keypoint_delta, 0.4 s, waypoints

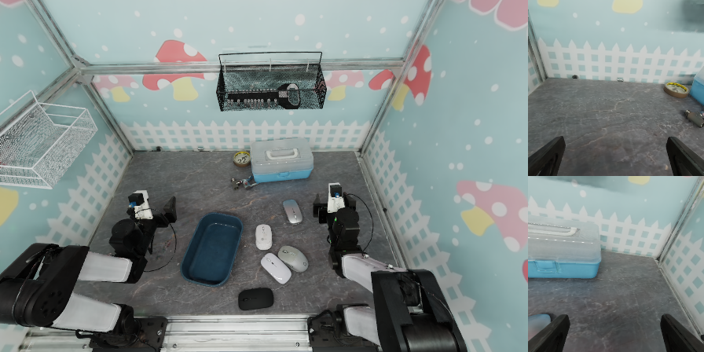R 231 643 425, 8 20 98, 98 -17 -5, 85. L -364 657 418, 3 11 99, 100 -8 -3, 93. Camera 797, 0 78 63, 100 0 0

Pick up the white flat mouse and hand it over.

R439479531485618415476628451
